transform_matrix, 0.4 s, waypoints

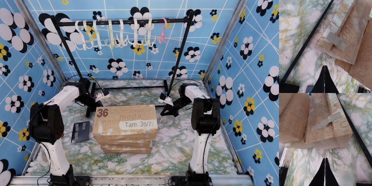R 358 -187 101, -18 75 -64, 92 -10 -38, 0. L 377 178 117, 0 -57 -82, -83 -46 31, 0. Camera -118 -51 879, 64 1 -77, 0 -100 -1
right matrix: 0.345 0.922 -0.178 0.358 0.656 -0.101 0.748 -0.187 0.672 -0.375 -0.639 0.101; gripper: 0.000
left matrix: 0.554 -0.833 0.003 0.377 -0.685 -0.458 -0.566 0.178 0.473 0.312 -0.824 0.117; gripper: 0.000

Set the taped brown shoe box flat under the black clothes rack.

right matrix: 0.267 0.941 -0.208 0.365 0.707 -0.044 0.706 -0.183 0.655 -0.335 -0.677 0.090
left matrix: 0.345 -0.925 -0.159 0.367 -0.746 -0.167 -0.644 0.174 0.570 0.341 -0.748 0.085
